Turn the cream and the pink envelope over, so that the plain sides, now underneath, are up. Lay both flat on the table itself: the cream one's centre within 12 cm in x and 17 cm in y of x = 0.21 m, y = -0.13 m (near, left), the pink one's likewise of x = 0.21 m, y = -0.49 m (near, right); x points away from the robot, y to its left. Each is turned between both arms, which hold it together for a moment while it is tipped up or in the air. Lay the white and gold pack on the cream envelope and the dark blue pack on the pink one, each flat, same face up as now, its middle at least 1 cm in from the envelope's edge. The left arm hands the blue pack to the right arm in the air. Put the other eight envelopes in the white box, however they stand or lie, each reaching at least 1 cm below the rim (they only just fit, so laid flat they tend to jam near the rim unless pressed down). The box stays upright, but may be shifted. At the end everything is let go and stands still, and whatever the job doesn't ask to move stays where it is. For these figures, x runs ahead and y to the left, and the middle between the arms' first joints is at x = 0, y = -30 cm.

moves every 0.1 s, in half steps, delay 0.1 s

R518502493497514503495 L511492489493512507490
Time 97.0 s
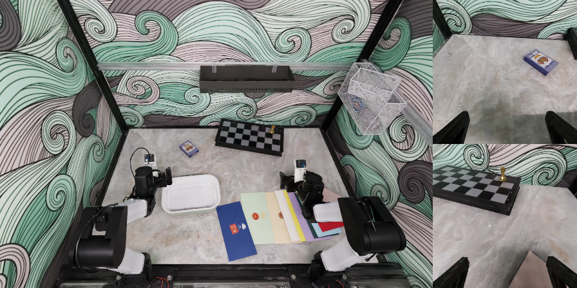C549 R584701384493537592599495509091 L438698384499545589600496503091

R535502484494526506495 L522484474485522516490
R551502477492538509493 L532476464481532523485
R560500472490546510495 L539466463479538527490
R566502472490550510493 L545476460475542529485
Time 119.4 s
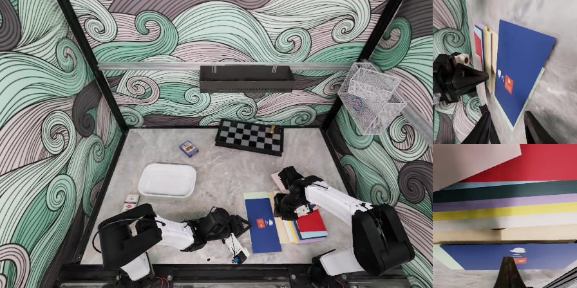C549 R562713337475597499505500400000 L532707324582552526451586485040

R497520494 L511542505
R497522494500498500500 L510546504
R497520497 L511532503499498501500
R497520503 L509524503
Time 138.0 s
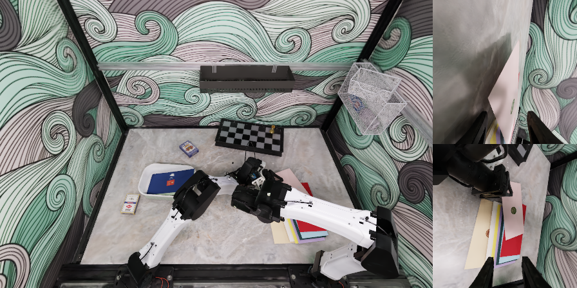C549 R554673338538573557578442523033 L574714376592537511536407505047

L512482517494494503490
L506464514490492502490
L504442515484492502485
L507420515483492500490
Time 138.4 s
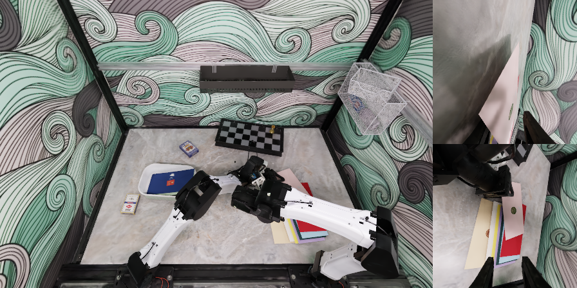C549 R554673338538573557578442523033 L575715377591540510539408510033

L506420517486492497480
L502432513490492496485
L499442510493494496478
L500440511497496494485
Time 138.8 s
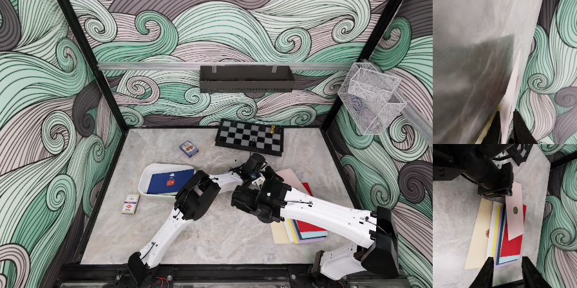C549 R554673338538573557578442523033 L576713377590542509541410517003

L502438513501496493500
L499454510
L499456510
L499456510
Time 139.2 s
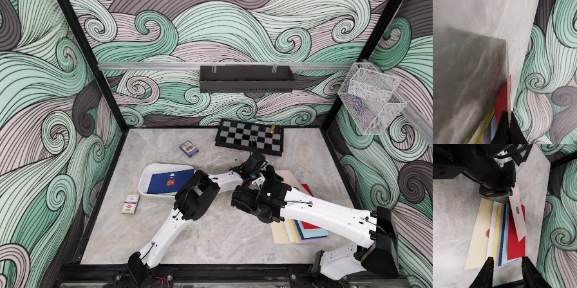C549 R554673338538573557578442523033 L577710378591541509539409517001

L482434507497498509499
L468414505496500518499
L458404503497502523499
R483510500 L434422505499502527499
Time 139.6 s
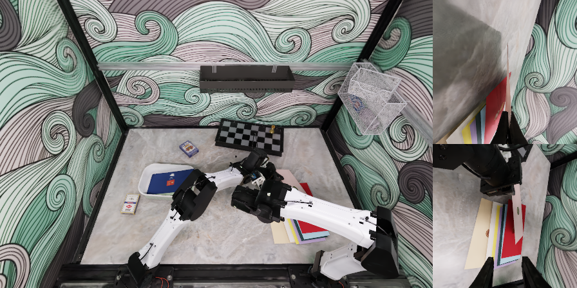C549 R554673338538573557578442523033 L575703377588546507544413520001

R465522502 L412456504498502531499
R448532502 L398490499493502535499
R453532502 L415508498493502530499
R452532503 L415506496495504528499
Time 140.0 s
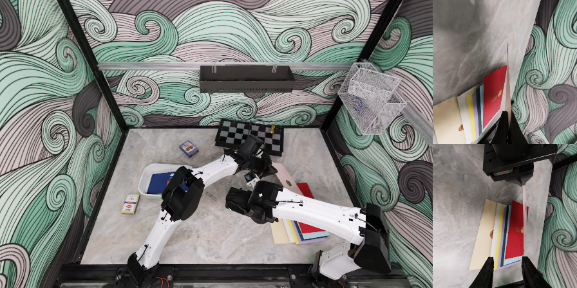C549 R548677338539573557577440524033 L562693377581559505556420522001

R452530503 L414498491496506530499
R443532504 L407490493498506531499
R453532502 L419482497500504525499
R470520502 L428478500500504523499
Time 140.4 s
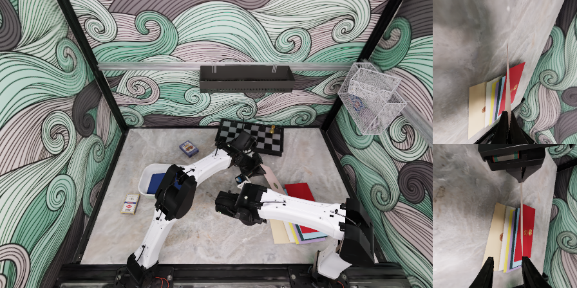C549 R542680339539573557577441524033 L552693376573568500566429524001

R486510500 L438484498500504520499
R493504499 L443488498500504520499
R493504499 L448492499500502517499
R494506497 L455490501502502513499
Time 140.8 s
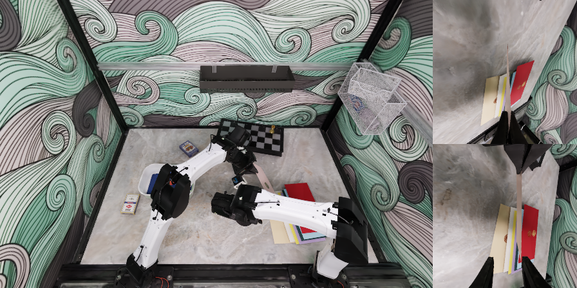C549 R540681339538573557578441523033 L542691375566576498574437524001

R494506497 L462488502503502511499
R496506499 L468486505503502508499
R497504500 L472486506504502507499
L472488506504502507499
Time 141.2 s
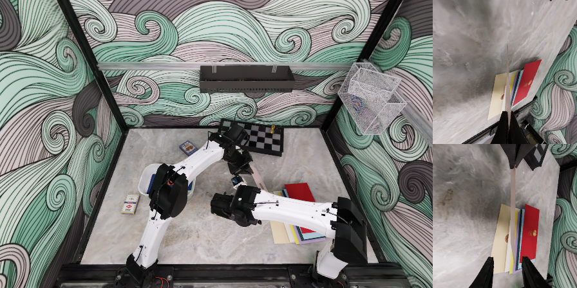C549 R539682339538573557578442522033 L538690374562578496577441524001

L470488507504500507499
L475488509504500507499
L482486510504500504499
L487488510506500503499
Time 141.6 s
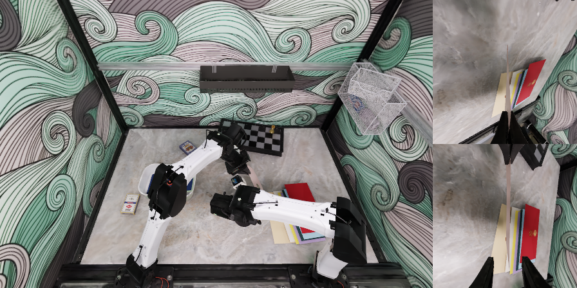C549 R539682339538573557578442522033 L536689374560580495579443524001

L490492510
L492496509
L492496509
L494494509
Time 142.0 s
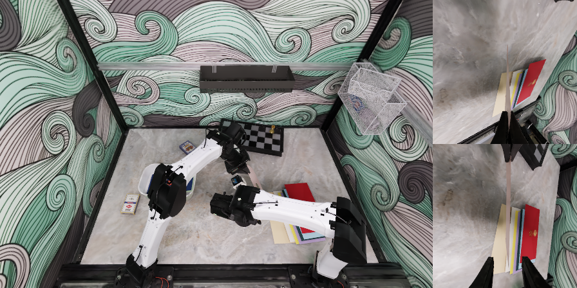C549 R539682339538573557578442522033 L535689374559581496579444524001

L496494507
L499494504
L499494501
L500496500
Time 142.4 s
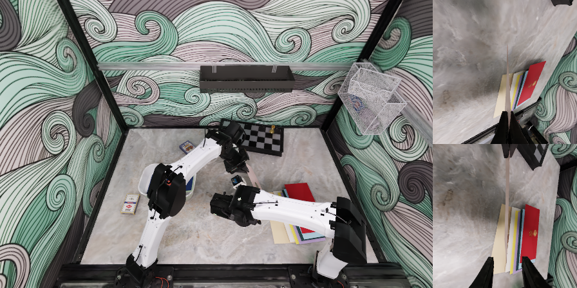C549 R539682339538573557578442522033 L534689375559581497579444523001

hold
hold
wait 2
R509516517497502503500
R515534534494504506500
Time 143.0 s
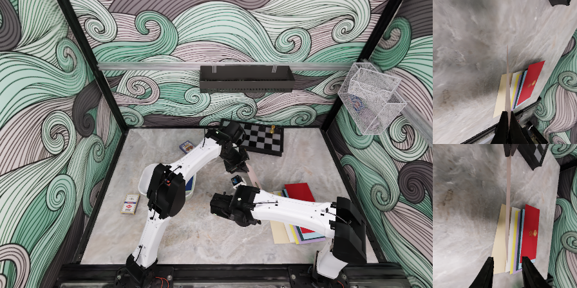C549 R539682339538573557578442523033 L534688375559581497579443523001

R522546541496502504500
R527550541
R513532524
R502514513
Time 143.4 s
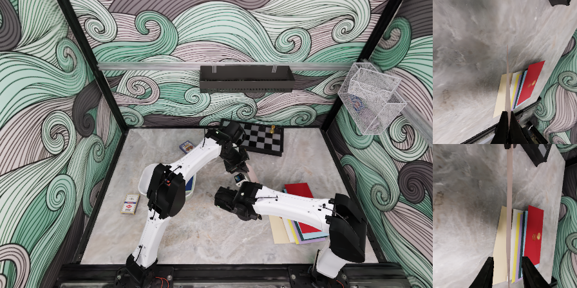C549 R543689344539574554579443522033 L534688375559581497579443523001

R499502507501496504467
R503500503500498503467
R507500501499500501487
R508500500
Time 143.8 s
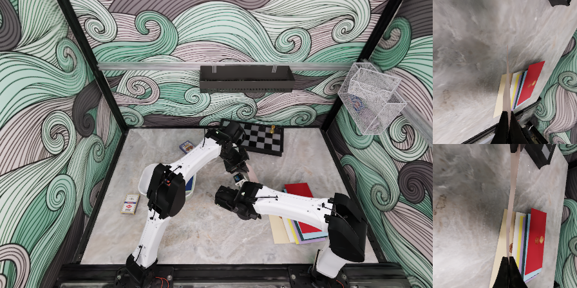C549 R541690345537575555579444523001 L534688375559581497579443523001

R508500500
R508498500
R507498498
R504500499
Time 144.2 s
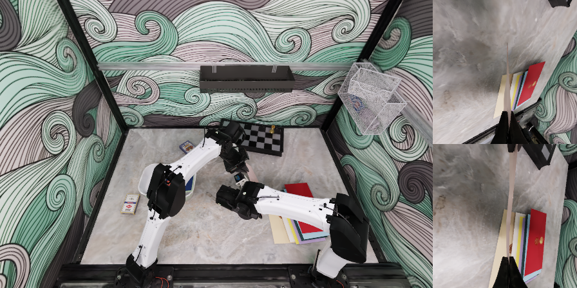C549 R542689345537575555580444523001 L534688375558581498579444523001

R503502497 L503500497499500499529
R503502497 L503500497499500499529
L501500499499500499519
R500496500
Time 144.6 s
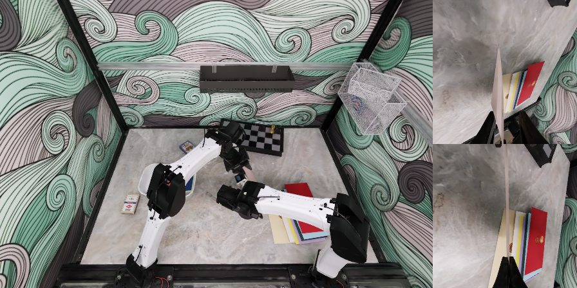C549 R543690345537576554580445523001 L534688375559581497579443523028

R499494501
R500496500
R500496500 L482480499
R499494501 L463456501
R500496500 L460452501
